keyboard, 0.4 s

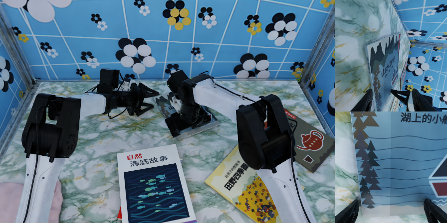R 68 699 568, -1 98 21, 90 -8 43, 93. L -51 661 676, 84 39 37, 35 -92 18, 58. Camera 716, 0 73 68, 100 0 0

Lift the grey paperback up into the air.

R> d4 w2 L> d3 f8 w2
